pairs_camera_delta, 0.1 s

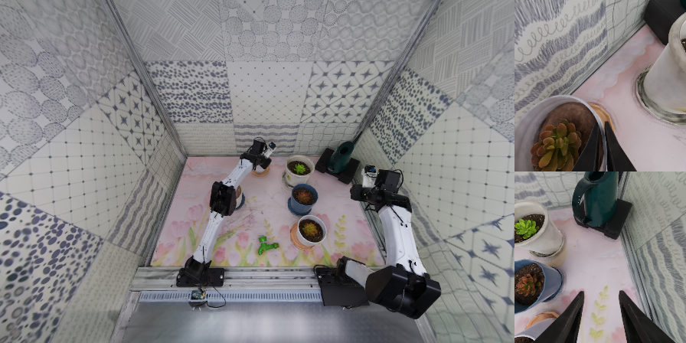R 454 89 762, 12 -3 99, 98 13 -12, 45. L 63 -70 1039, 46 -3 89, 69 64 -33, 9. Camera 887, 0 -62 -78

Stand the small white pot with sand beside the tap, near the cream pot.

R: position x=+0 y=+0 z=+0 rotation rx=+0.0 ry=-0.1 rz=+0.0 grip=+1 | L: position x=-6 y=-16 z=-36 rotation rx=+1.8 ry=+0.1 rz=+0.0 grip=-9
